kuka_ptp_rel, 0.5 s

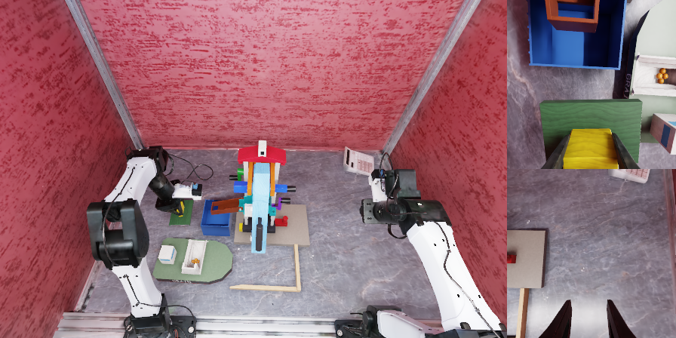R joints -1 66 66 -58 -1 0, 288 -307 225, 52 0 -85, 0 -100 0, 33. L joints 6 109 92 -77 16 93, 343 294 132, -3 -27 -96, -100 -5 5, 39. Camera -122 37 898, 65 1 -76, 2 -100 1

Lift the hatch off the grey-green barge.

R: GRIP(33.1)
L: PTP_REL {A1 1.52, A2 4.66, A3 -4.19, A4 9.05, A5 -1.45, A6 4.51}
L: GRIP(0.0)
